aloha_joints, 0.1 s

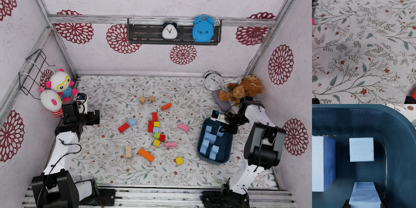R joints -16 106 74 -57 -22 -85, 340 -332 66, 12 35 -93, 94 -33 -1, 29. L joints 13 71 47 -19 10 8, 356 355 172, 76 -1 -65, -1 -100 0, 89. Camera -146 18 981, 57 1 -82, 2 -100 1
[0.221, 1.239, 0.827, -0.326, 0.169, 0.143, 0.99, -0.275, 1.857, 1.285, -0.996, -0.387, -1.489, 0.32]

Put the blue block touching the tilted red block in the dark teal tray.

[0.221, 1.239, 0.827, -0.326, 0.169, 0.143, 0.99, -0.275, 1.857, 1.285, -0.997, -0.387, -1.489, 0.27]
